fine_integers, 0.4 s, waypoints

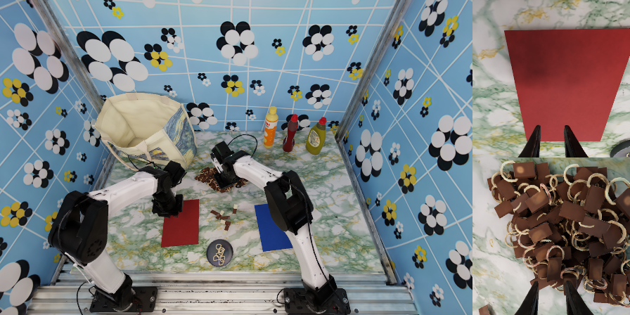R 424 -1 56, 28 22 -94, 55 -83 -3, 26. L 273 190 64, -1 0 -100, 10 -100 0, 24. Camera -120 -60 886, 63 1 -77, 1 -100 -1
42398,-55,5552,-28440,-8516,-5058,2603,27308,19000,6422,-31347,-1496,184,2415

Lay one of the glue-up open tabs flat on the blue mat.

34617,-3315,6791,-30801,-97,-964,2523,27312,19015,6414,-31321,-1423,155,2429
